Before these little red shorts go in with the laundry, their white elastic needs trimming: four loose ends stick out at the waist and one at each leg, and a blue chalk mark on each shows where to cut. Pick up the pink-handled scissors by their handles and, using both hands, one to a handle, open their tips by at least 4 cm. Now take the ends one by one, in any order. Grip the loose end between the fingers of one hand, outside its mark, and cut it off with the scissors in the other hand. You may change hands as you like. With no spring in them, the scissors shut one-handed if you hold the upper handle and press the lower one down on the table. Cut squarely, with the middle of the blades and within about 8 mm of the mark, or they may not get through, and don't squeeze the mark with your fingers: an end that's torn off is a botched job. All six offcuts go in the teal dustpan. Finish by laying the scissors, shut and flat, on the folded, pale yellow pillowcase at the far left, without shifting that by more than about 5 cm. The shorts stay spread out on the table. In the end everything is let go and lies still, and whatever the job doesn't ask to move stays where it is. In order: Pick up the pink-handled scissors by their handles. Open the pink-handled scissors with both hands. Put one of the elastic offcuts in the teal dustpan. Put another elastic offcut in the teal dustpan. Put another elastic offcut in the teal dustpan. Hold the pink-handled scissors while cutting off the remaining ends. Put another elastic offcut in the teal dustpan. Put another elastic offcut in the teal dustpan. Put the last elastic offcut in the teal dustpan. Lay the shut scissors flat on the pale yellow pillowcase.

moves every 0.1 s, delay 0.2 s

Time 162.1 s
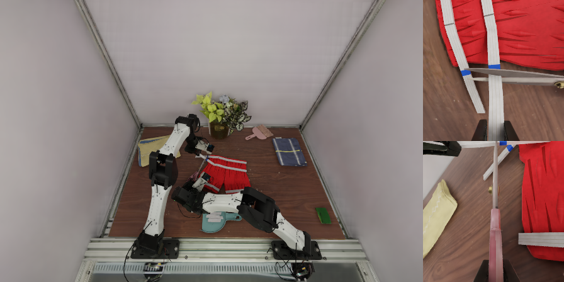C550 R477711356491549587571565471009 L483701390525597497463506407012

R506502502501502497492 L497502502
R505502502501501497492 L497502502
R499502500 L499502501
R494503498497496502492
R492504497496496503492
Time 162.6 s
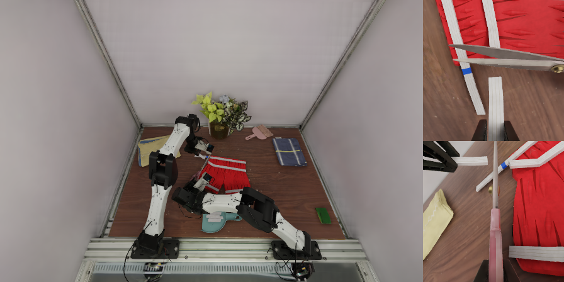C550 R480711357498545590573562471009 L482701390523597497463506407012

R492504497496496503492
R493504497496496503492
R494503497497497503492 L502500500
R495502497498498502492 L503499500
R497500498 L502499500
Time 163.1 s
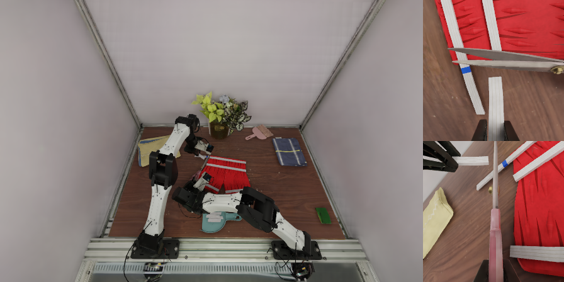C550 R479712357496546589573562471009 L482701391523597497463506407012

R498499499 L502499500
L502499500
R500498499 L502499500
R500498500 L502500500
R500498500
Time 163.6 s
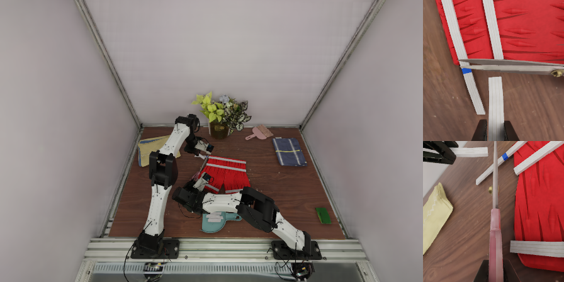C550 R478712357494548588573562471009 L482701391524597497463506407012

R500498500
R500498500
R500498500
R508486497499498502492 L495501497
R516474494497496504492 L491501495
R516471493497496505492 L490500494
R514457495497495508492 L487493495
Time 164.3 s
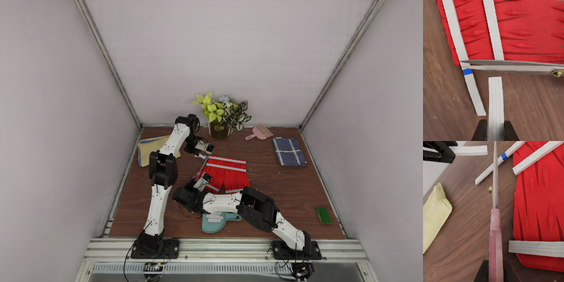C550 R481713355494549587574561471009 L482703390524597495464504407012

R515452497497495509492 L487486496504501500500
R514462497497495507492 L489482497505501499500
R516461497497494507492 L490481494506501499500
R518463494496493506492 L491483491506501498500
R516472494497494504492 L493484491505501498500
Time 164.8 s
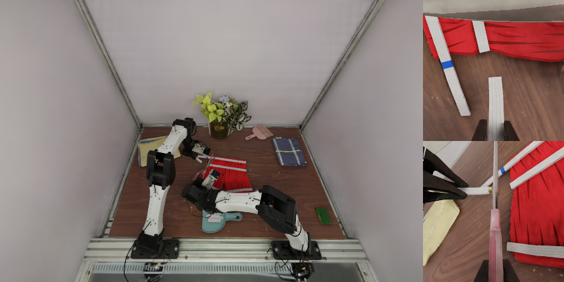C550 R488700353486552584570565471009 L477706387523597493464501407012

R519469495496492504492 L497484487505499497500
R523470493495489502492 L501485480505498496500
R531475491494486499492 L506487467503496494500
R532475491494485498492 L512485465504494493500
R523481492495486498492 L514485474505494493500
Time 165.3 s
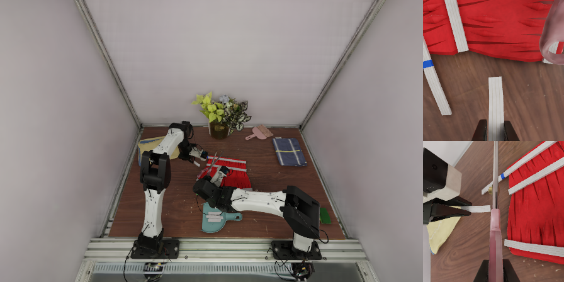C550 R498691350477558578572565473009 L475706378525596491465500406012

R520488492495485497492 L518487475505493493500
R520494491495484495492 L522490472504493492500
R524496490494483494492 L523492463502493492500
R516494493496487496492 L519490474503494493500
R515492493497486497492 L519488476503493492500
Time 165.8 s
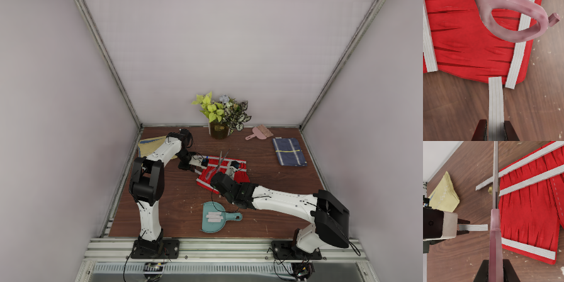C550 R510687348470565570578559480009 L479705363532594491473501404012

R517493491496485496492 L520490474503492492500
R524495490495484495492 L521493463501492491500
R518492492497487497492 L519491471502494493500
R516493491497486497492 L520490473503493492500
R517495490496484496492 L520492472502492492500
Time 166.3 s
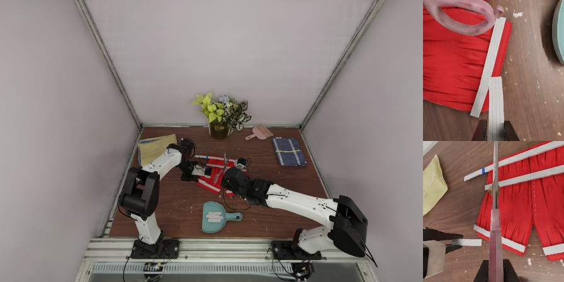C550 R520685346466571562584553487009 L485705349539592492479501402012

R523495490495483495492 L521495463501491491500
R518494491497486497492 L519493472501493492500
R507495492498489499492 L519492474502492492500
R498497492499491500492 L520493473502492491500
R496498495500494501492 L520495464501491491500
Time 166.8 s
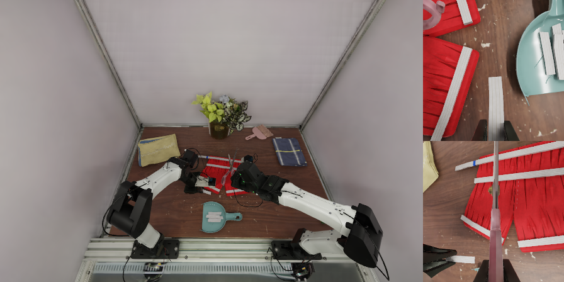C550 R528684344463576554588547495009 L491704336546588494486500401012

R496496498500496502492 L518494472501493492500
R496495499501497503492 L519495475501492491500
R496495500501497503492 L520498474501491491500
R497495500501498503492 L518501471500491491500
R497494501502499503492 L516505477501492492500
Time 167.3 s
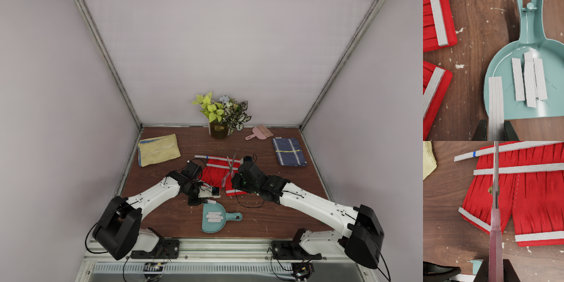C550 R527685343461577550589546498009 L497706322552585495493499400012

R497494502502500503492 L513509490502492493500
R497495502 L511511496503493494500
R498497502 L509510502504495495500
R499499501 L508508505505497496500
L506508508506497497500
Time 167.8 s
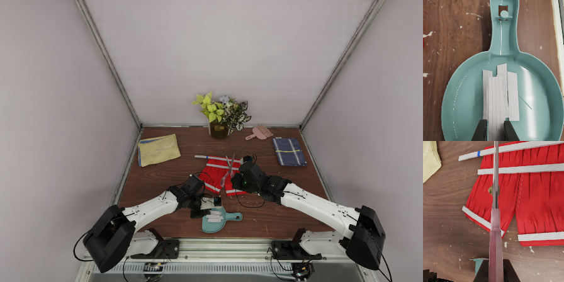C550 R527684343459576551588548500009 L500711313557582495499495400012

L504509506505498497500
L502508505505498498500
L502508505505499498500
L503507505505499498500
L502507505505499499500
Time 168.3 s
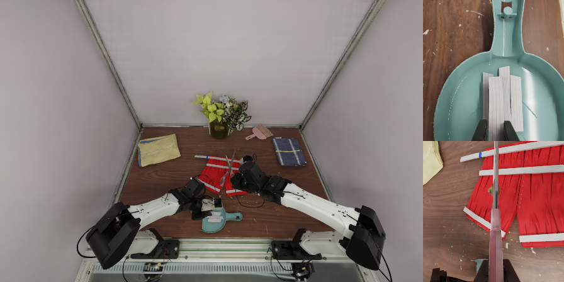C550 R527683343459575551588548500009 L501714314558581497500496400012

L502503505505499499500
L502501505504499499500
L501500504504499499500
L501500504504499499500
L501499503504499499500
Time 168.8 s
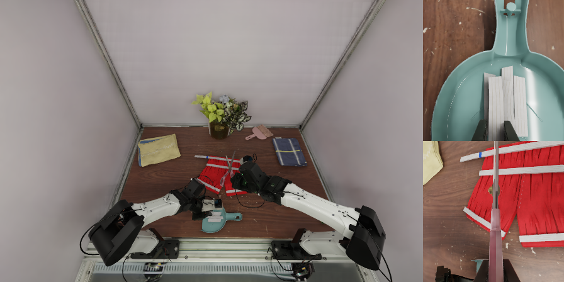C550 R527683343459575551588548500009 L501716314558581497500496400012

L501499503504499499500
L500499503504499499500
L500498503503499499500
L501497503
L501498502
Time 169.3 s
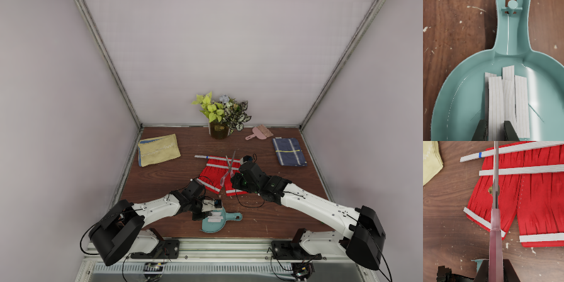C550 R527683343459575551588548500009 L501717315559581499501498400012

hold
hold
hold
hold
L500500499500500500513
L500500499500500500512
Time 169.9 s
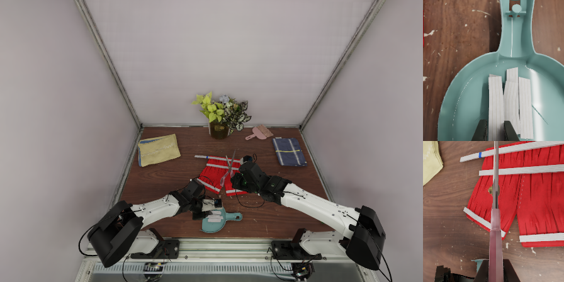C550 R527683343459575551588548500009 L502716315559580500501500400012

L500500499500500500508
hold
hold
hold
L500485500
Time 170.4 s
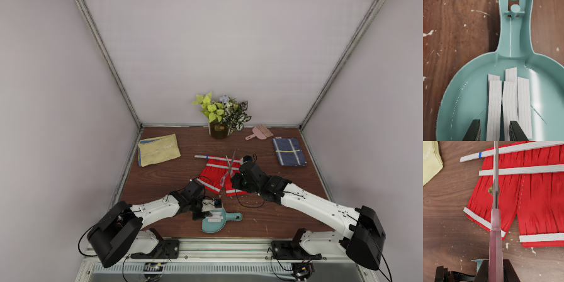C550 R527683343459575551588548500009 L502716315559580500501500400024

L500469501
L498462511
L496462521501500498500
L489480529499500499500
L485493532498502498500
L487499532498504497500
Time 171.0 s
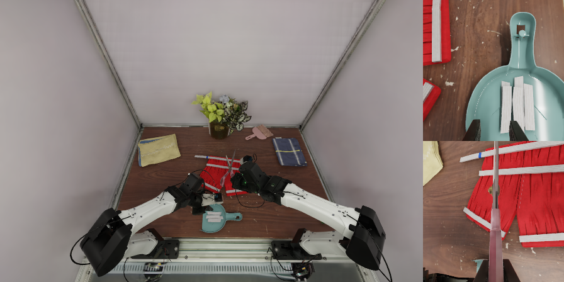C550 R527683343459575551588548500009 L501704322561579506504504400024

L491498534500505495500
L493495537502506493500
L494494539502506492500
L493495540502506491506
L493495539502505491506
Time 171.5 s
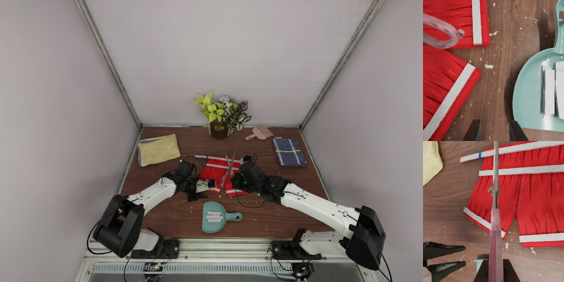C550 R527683343459575551588548500009 L494706338562578506506503400024

L493495538502505491500
L493495538502505491500
L493495540502505491500
L492496539501504492500
L492497538501504492500
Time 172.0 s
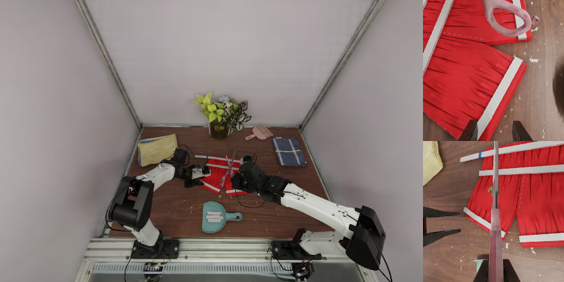C550 R527683343459575551588548500009 L490706355567574509506506400029

L492497537501504491500
L491498537500504491500
L490498537500503491505
L490498538500503491505
L491498536500503491500
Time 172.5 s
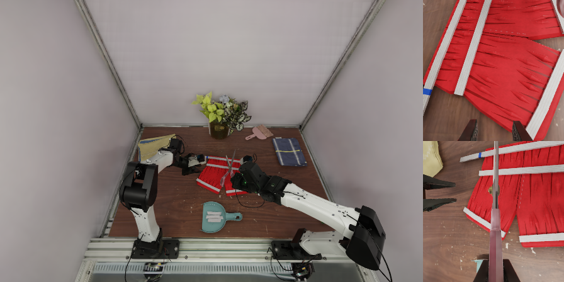C550 R527683343459575551588548500009 L485707373571569512506511401032

L490499536499503491500
L490500533499503491500
L491500529498502491500
L493501520497502492500
L496506511497502493500
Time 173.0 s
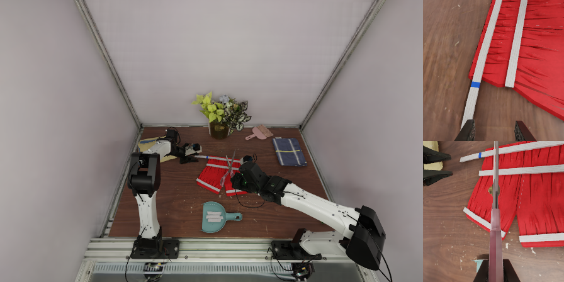C550 R527683343459575551588548500009 L480707391575564514506515401034

L498511505497502494500
L499514502497502494500
L498514503497502495500
L498511505498501495500
L497508506499501495500
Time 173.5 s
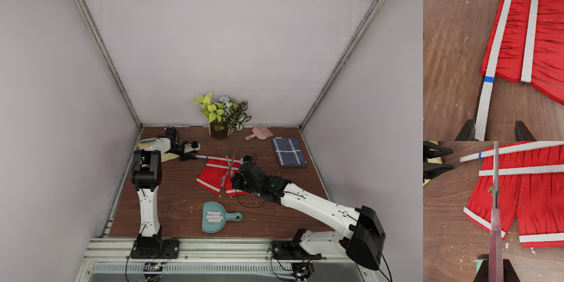C550 R527683343459575551588548500009 L480711394577563512505512401034

L498507505499501495500
L498508506499501495500
L498508505500501495500
L498505504500501495500
L498502503500501495500
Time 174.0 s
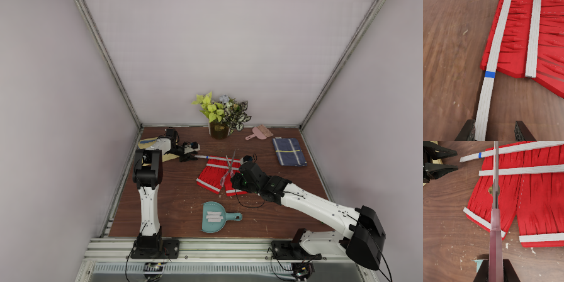C550 R527683343459575551588548500009 L479714395577563512505512401034

L498502501499501495500
L498502501499501495500
L499502501499501495500
L499502500498501496500
hold
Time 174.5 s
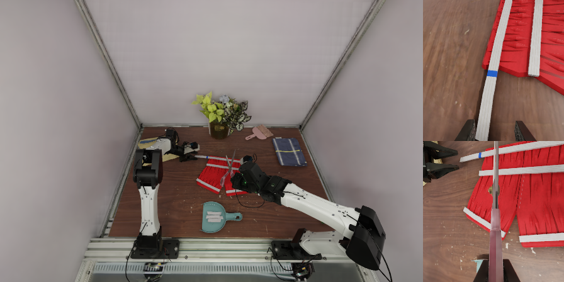C550 R527683343459575551588548500009 L479714396578561512505513401034

L501498499
L501499498
hold
hold
hold
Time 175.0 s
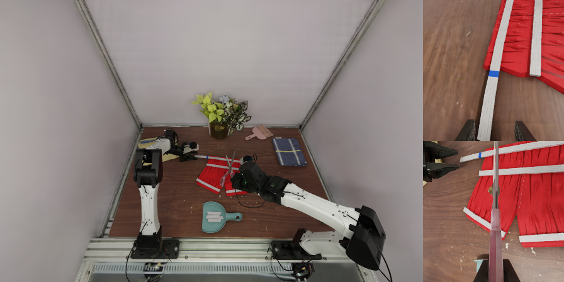C550 R527683343459575551588548500009 L479714396580559511505512401034

hold
hold
L501503504500503501500
L502504507500506501500
L503506508500508501500
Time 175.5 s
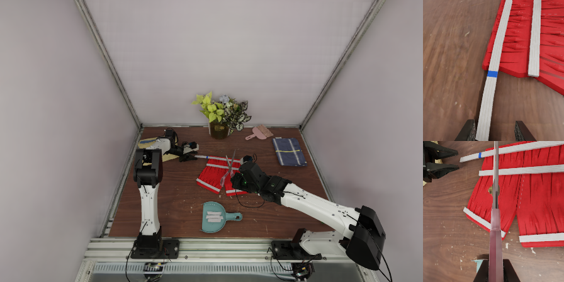C550 R527683343459575551588548500009 L479714396580559510504511401034

L504508503499510500500
L505509497498508500500
L505509494498507500500
L505507491497505500500
L505506494498503500500
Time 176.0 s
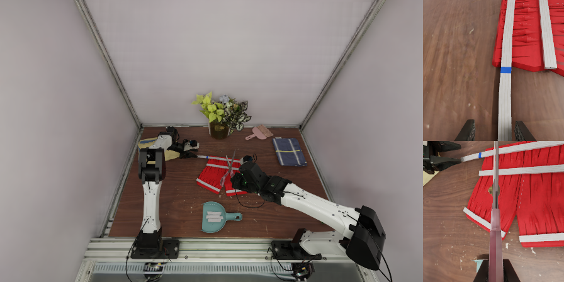C550 R527683343459575551588548500009 L479717401580560504496513401034

L504507495
L504508495
L504507495
L505507495
L504506496
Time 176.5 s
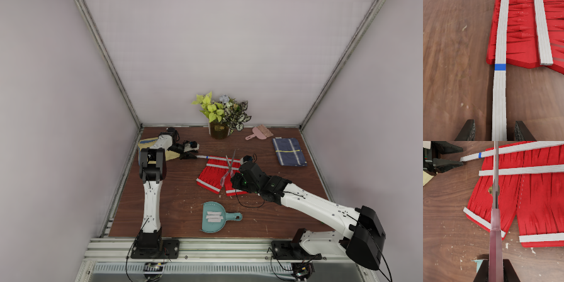C550 R527683343459575551588548500009 L479719400580560503494512401034

L504506496
L504506496
L505505496
L503504496
L502504497
L502503497
L502501499
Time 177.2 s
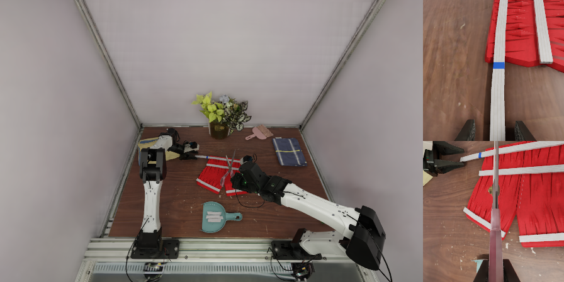C550 R527683343459575551588548500009 L479720400580560502494511401034

hold
hold
hold
hold
L501500500500501499486
L502501500501501499486
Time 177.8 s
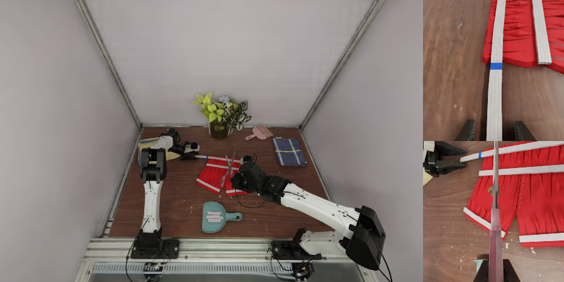C550 R527683343459575551588548500009 L479720400580560502494511401034

L502501500501501499481
L501499501501501500488
L501498501500501500495
hold
L501498501
